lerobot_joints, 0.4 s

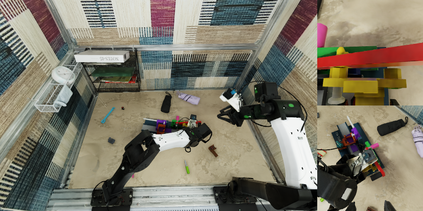R joints -4 72 90 -76 -38 -43, 272 -217 326, 44 58 -68, 78 -63 -3, 32. L joints -63 125 96 -32 -35 -40, 323 -108 75, 67 -7 -74, -20 -98 -9, 44. Camera -109 69 863, 63 0 -78, -2 -100 -1
{"right_j1.pos": -3.5, "right_j2.pos": 72.1, "right_j3.pos": 90.2, "right_j4.pos": -76.3, "right_j5.pos": -37.6, "right_j6.pos": -43.2, "right_grip.pos": 36, "left_j1.pos": -63.3, "left_j2.pos": 125.3, "left_j3.pos": 95.6, "left_j4.pos": -32.3, "left_j5.pos": -35.0, "left_j6.pos": -40.1, "left_grip.pos": 49}

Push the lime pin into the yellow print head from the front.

{"right_j1.pos": -12.3, "right_j2.pos": 72.0, "right_j3.pos": 90.4, "right_j4.pos": -82.9, "right_j5.pos": -40.4, "right_j6.pos": -40.4, "right_grip.pos": 36, "left_j1.pos": -67.1, "left_j2.pos": 121.2, "left_j3.pos": 98.4, "left_j4.pos": -43.7, "left_j5.pos": -35.5, "left_j6.pos": -47.5, "left_grip.pos": 48}
